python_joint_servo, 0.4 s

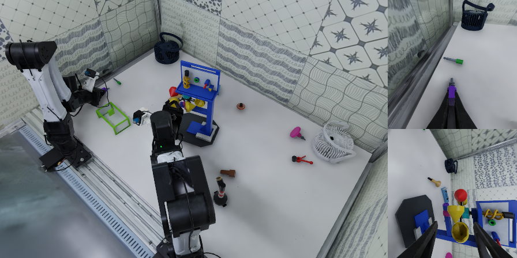R joints 55 87 37 36 19 -73, 294 26 186, 78 58 -23, 32 -5 95, 59. L joints 43 102 6 64 27 15, 269 459 20, 86 21 -47, 25 -97 2, 8. Camera -112 -423 856, 46 40 -79, 66 -75 0
right.servo_j([0.960, 1.521, 0.644, 0.637, 0.332, -1.280])
right.gripper.move(0.059)
left.servo_j([0.752, 1.774, 0.104, 1.126, 0.464, 0.255])
left.gripper.move(0.008)

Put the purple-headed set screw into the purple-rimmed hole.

right.gripper.move(0.060)
left.servo_j([0.689, 1.455, 0.185, 0.714, 0.431, 0.193])
left.gripper.move(0.000)
